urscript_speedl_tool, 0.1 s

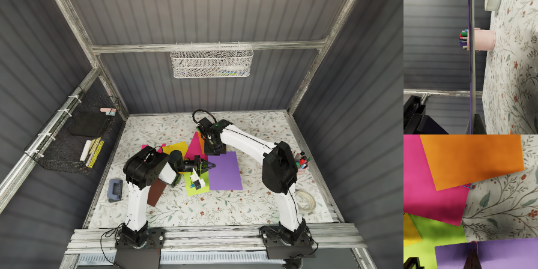R 42 712 436, -1 98 21, 100 1 -1, 0. L 31 722 368, 100 3 1, -3 100 -7, 0. Camera 821, -2 79 62, 100 3 0

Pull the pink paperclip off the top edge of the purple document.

speedl(in_tool([0.000, 0.000, 0.000, 0.00, 0.00, 0.00]), a=5) # right
rq_move(255) # right
speedl(in_tool([0.004, 0.001, 0.002, 0.00, 0.00, 0.00]), a=5) # left
rq_move(255) # left
